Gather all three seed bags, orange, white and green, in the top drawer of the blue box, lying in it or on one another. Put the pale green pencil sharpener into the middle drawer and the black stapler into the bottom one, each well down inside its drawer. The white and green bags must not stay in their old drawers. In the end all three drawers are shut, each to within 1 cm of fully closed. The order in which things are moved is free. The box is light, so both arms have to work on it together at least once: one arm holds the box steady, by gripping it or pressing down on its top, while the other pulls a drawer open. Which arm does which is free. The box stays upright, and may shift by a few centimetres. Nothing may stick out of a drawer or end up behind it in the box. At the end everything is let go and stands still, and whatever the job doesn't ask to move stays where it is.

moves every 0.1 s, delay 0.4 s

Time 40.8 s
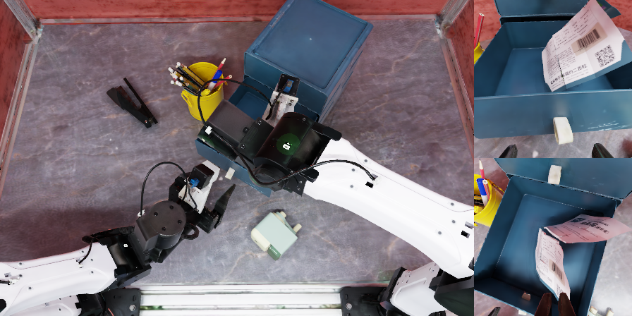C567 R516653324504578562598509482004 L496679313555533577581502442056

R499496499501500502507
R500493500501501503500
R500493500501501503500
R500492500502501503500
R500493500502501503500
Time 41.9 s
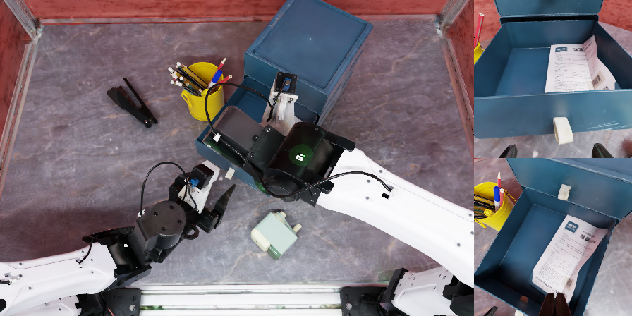C567 R517652323503576565599507488010 L496679313555533577581502442056

R495531495474512508500
R495528494474512509500
R494527493474513509500
R493528493473513509500
R493528493473513509500
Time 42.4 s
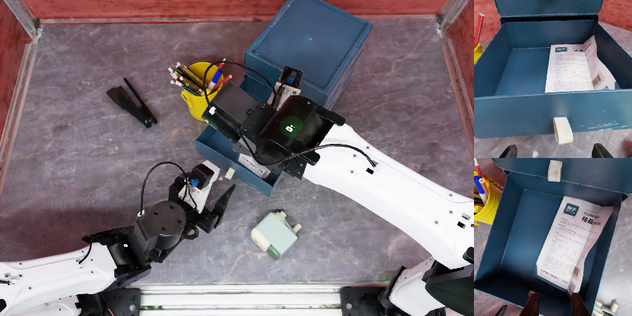C567 R516658325503589546595513470023 L496679313555533577581502442056

R493533494477510506500
R492536494480508503500
R491542495485505499500
R490547498488503496500
R493541501492502497500
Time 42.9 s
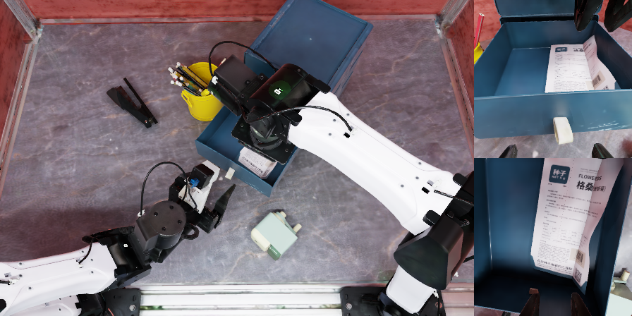C567 R514667325499598519587511452023 L496679313555533577581502442056

R494533502494501498500
R496525503496501499500
R495522504
R498520502497501499500
R499518500496501499500
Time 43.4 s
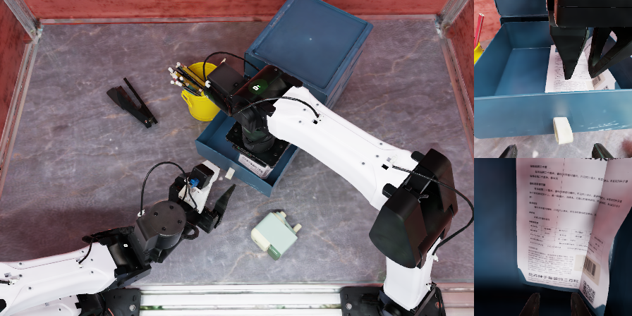C567 R512680325501600508585503448023 L496679313555533577581502442056

R496515502496501499500
R492513504496501499500
R488511507496500499500
R485508509497500499500
R486506507497500499500
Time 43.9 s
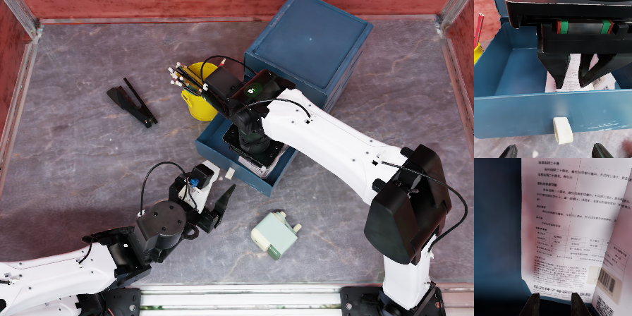C567 R510682326500600508585504448023 L496679313555533577581502442056

R488506505496501498500
R494508501496501498500
R498509498496500497500
R501499492495500497500
R501489490496500497500
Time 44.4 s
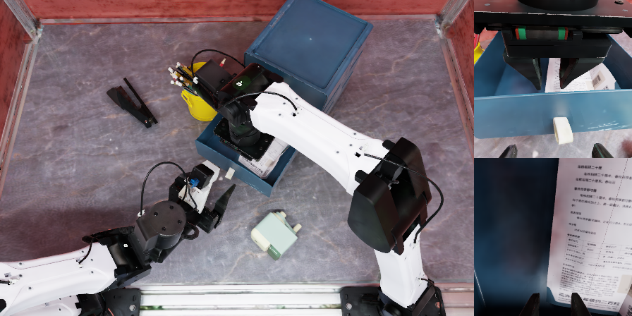C567 R505683331499600509585505447023 L496679313555533577581502442056

R510480486497500499500
R521477480497500500500
R531473475498500501500
R535465475500500503500
R525474483
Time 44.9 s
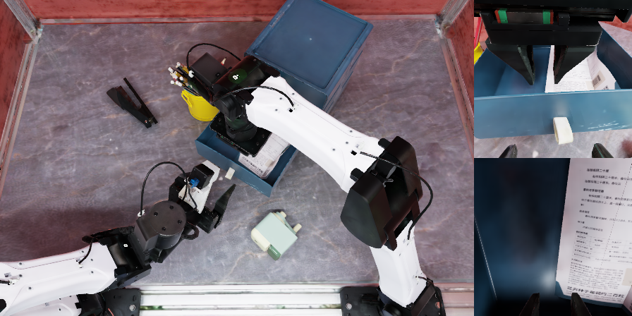C567 R504679331499600509585505447023 L496679313555533577581502442056

R515488491
R506503495496499499500
R503509496495498498500
R503509497496499498500
R503508497496499498500
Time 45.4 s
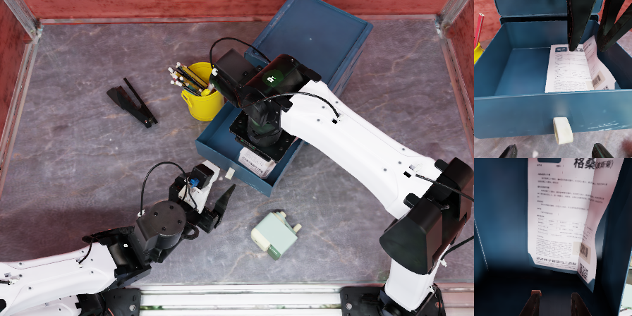C567 R513667324496599512584510446023 L496679313555533577581502442056

R503508498496499498500
R502507499497500499500
R501505499
R500502499
hold
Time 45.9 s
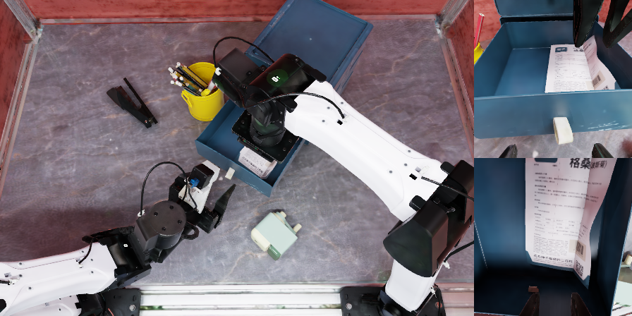C567 R514668324496599510584509447023 L496679313555533577581502442056

hold
R498514501499500497500
R496527501498499495500
R494539502497499493500
R492542504498499493500
R491530506501499496500
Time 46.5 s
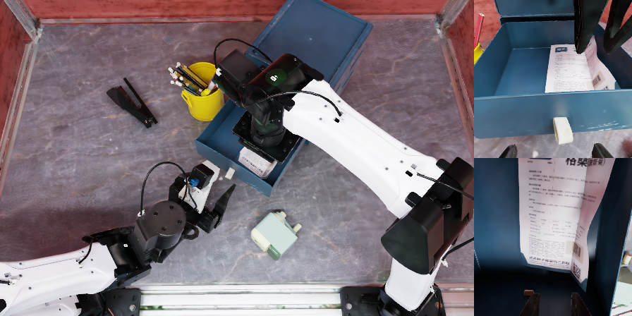C567 R514670323497600508585507447023 L496679313555533577581502442056

R491519507503500499500
R493512508504500500500
R494511508504500501500
R495509506504500500500
R497506504503500499500
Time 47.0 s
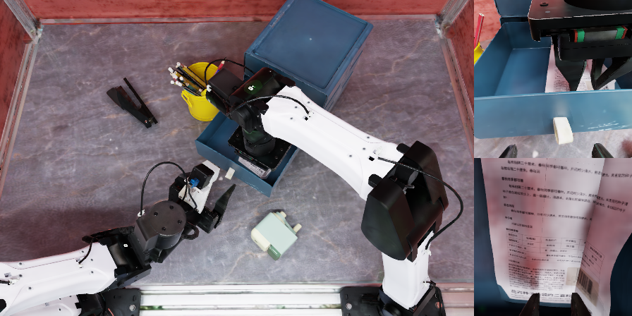C567 R513685323505600500585496448023 L496679313555533577581502442056

R497501504503500500500
R497501504503500500500
R493501507503500500500
R488501510503500500500
R484501512
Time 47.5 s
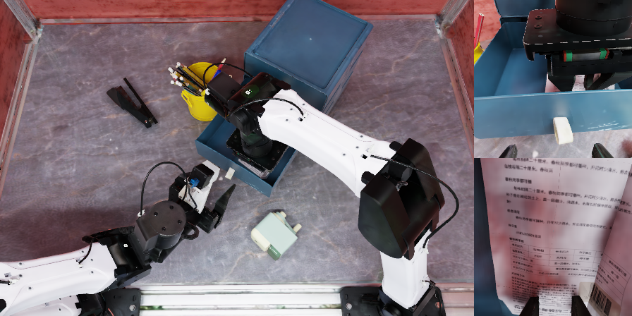C567 R512687324504600501585497448023 L496679313555533577581502442056

R481501514503500500500
R480501514503500500500
R480501514503501500500
R485502510
R491502506
R494492501
R494483499
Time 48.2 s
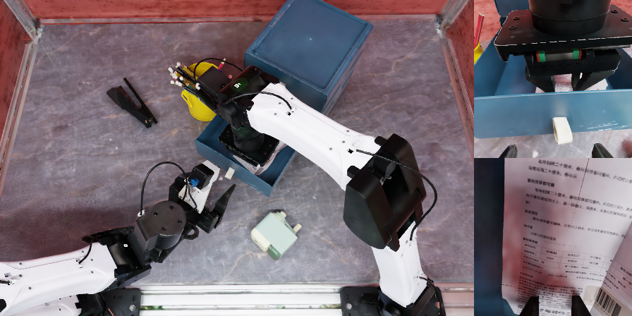C567 R508687328506600501585496448023 L496679313555533577581502442056

R503473494503500502500
R516467487503500502500
R528462481503500502500
R533454479504500503500
R523462487504500504500
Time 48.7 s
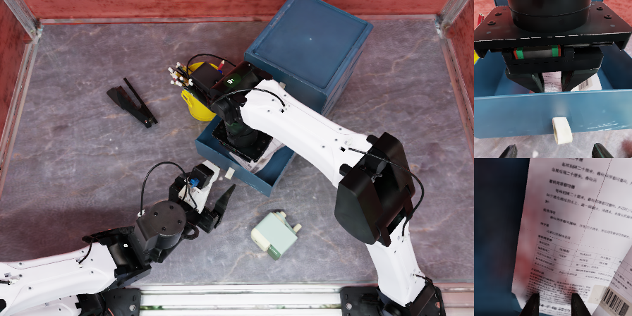C567 R505685329504600503585498448023 L496679313555533577581502442056

R515476494503500502500
R507490498
R505496498
R504495498
R504495498
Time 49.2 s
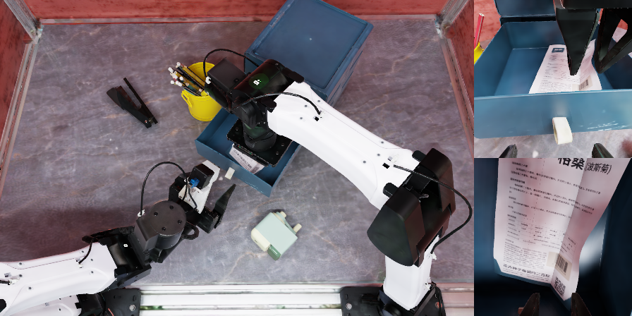C567 R513674323501600506585502447023 L496679313555533577581502442056

R504495499
R503495499
R502494500
R502494501
R501496501
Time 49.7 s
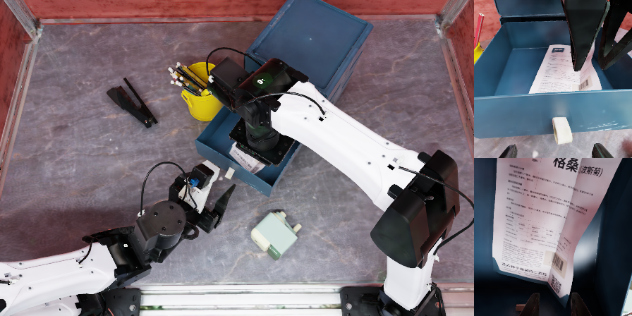C567 R514675323502600505585500448023 L496679313555533577581502442056

R500497501
R500499501
hold
hold
R503509498499504499500
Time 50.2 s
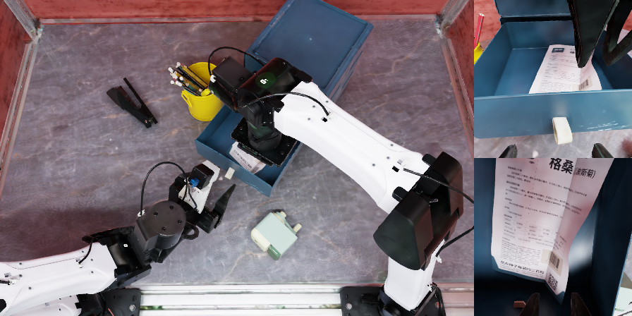C567 R515673323502600506585501448023 L496679313555533577581502442056

R505516496499506498500
R505518496499507498500
R502517499500506500500
R498514502501505501500
R497510503501504502500
R495509504501503502500
R494510505
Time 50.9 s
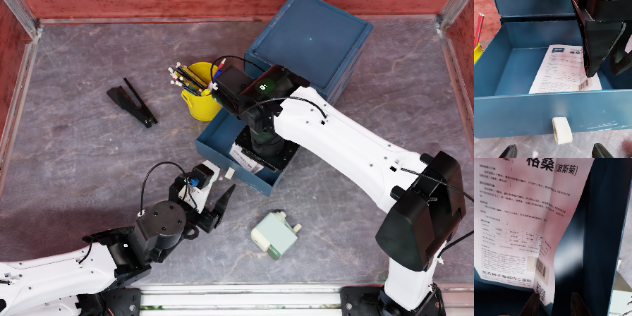C567 R517678321506600503583497445023 L496679313555533577581502442056

R494511504
R494513504
R494515503
R493516503
R494516502
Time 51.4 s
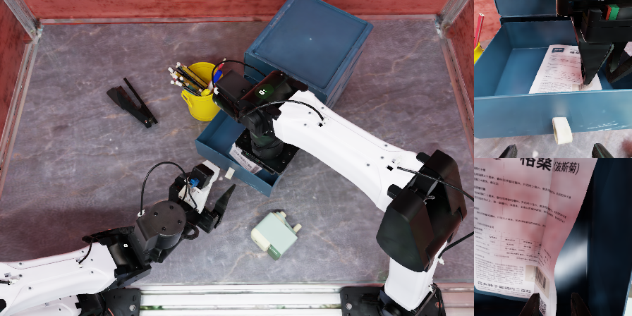C567 R517680321505600504582498443023 L496679313555533577581502442056

R494515502
R495515501
R495514501
R495514501
R495514501
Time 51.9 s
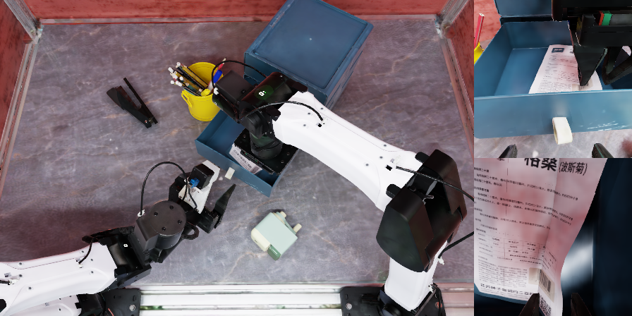C567 R516681322504600505582499443023 L496679313555533577581502442056

R496513501
R496509501
R497503500
R497499500
R498498500
hold
